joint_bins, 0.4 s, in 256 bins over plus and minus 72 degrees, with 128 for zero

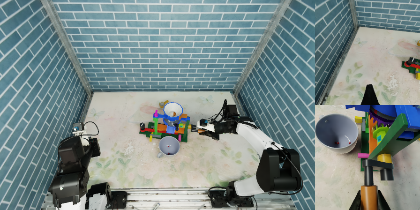R joints 1 85 57 -43 -42 -78, 306 -188 146, 24 68 -70, 97 -14 19, 22. L joints 11 29 55 -57 -1 -1, 187 343 296, 84 18 -51, 21 -98 0, 0. Camera -126 62 903, 64 -1 -77, -1 -100 1

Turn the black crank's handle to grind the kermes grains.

127 135 138 128 128 126 54 128 128 128 128 128 128 0
